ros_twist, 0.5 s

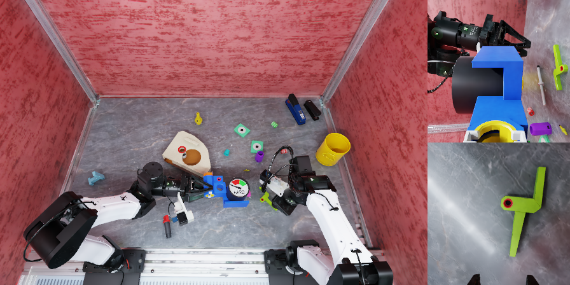R 183 -254 92, 13 23 -96, 74 -67 -6, 29. L 194 -13 175, -2 -99 -12, -4 12 -99, 36. Camera -83 -38 924, 52 1 -85, 1 -100 -1

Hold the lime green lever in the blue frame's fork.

right_twist: {linear: {x: 0.003, y: -0.008, z: -0.033}, angular: {x: -0.04, y: -0.02, z: -0.08}}
right_gripper: {position: 0.030}
left_twist: {linear: {x: -0.001, y: -0.005, z: -0.047}, angular: {x: -0.01, y: -0.02, z: -0.03}}
left_gripper: {position: 0.000}
